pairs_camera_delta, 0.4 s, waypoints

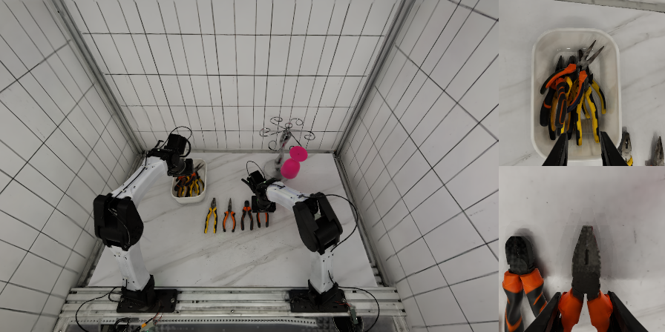R 58 198 963, -2 48 88, 100 1 2, 46. L -283 23 937, -1 21 98, 99 -9 4, 29. Camera 899, 0 -65 -76

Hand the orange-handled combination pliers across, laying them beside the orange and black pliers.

R: position x=+6 y=+14 z=+11 rotation rx=-0.9 ry=+1.7 rz=-0.3 grip=-45 | L: position x=-3 y=+17 z=+3 rotation rx=-3.9 ry=-1.3 rz=+1.0 grip=+1
